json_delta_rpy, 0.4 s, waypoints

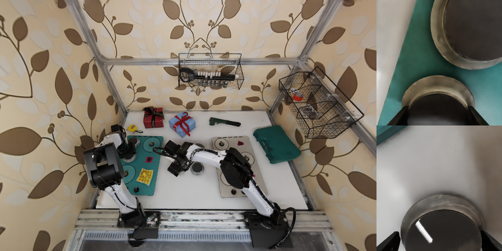R 272 130 23, 14 21 -97, 85 -53 1, 93. L 338 431 47, 17 7 -98, 36 -93 0, 62. Camera -117 54 888, 63 1 -78, 1 -100 -1

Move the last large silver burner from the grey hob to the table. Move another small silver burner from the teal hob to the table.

{"right": {"position": {"x": 0.9, "y": -5.9, "z": 31.6}, "rotation": {"roll": 0.0, "pitch": 0.0, "yaw": -3.3}, "grip": 1.00}, "left": {"position": {"x": 0.6, "y": -0.6, "z": 8.9}, "rotation": {"roll": 0.0, "pitch": -0.2, "yaw": -1.5}, "grip": 0.55}}
